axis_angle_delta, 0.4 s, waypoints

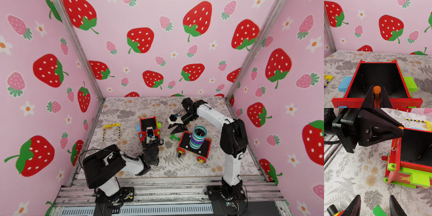R 308 -10 166, -28 76 -58, 94 35 1, 41. L 298 123 171, 99 16 -2, 16 -99 -1, 10. Camera -132 66 863, 67 -2 -74, -2 -100 1

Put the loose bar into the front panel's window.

right position: 0.0 0.0 0.0; gripper: 4.1
left position: 0.0 0.1 -1.4; rotation: -0.89 -0.43 -0.15 0.5; gripper: 0.0
